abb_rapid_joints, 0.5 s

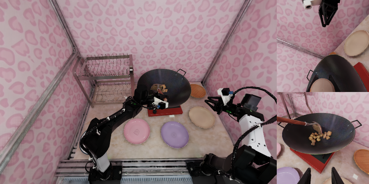R joints -37 71 61 -36 -68 -43, 319 -347 290, 75 59 -28, 62 -79 -2, 30. L joints -37 101 76 15 45 66, 340 -94 301, 15 -98 -12, -52 3 -85, 18. Camera -96 80 871, 66 0 -75, -3 -100 -3
T_ROB_R: MoveAbsJ [-36.5,70.7,60.6,-35.7,-67.6,-42.8], vmax, fine, tool0;
T_ROB_R: g_MoveTo 30.3;
T_ROB_L: MoveAbsJ [-37.1,100.8,75.8,15.4,44.6,66.5], vmax, fine, tool0;
T_ROB_L: g_MoveTo 18.3;

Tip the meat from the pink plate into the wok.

T_ROB_R: g_MoveTo 31.1;
T_ROB_L: MoveAbsJ [-41.0,98.5,84.6,9.5,37.5,57.0], vmax, fine, tool0;
T_ROB_L: g_MoveTo 0.0;
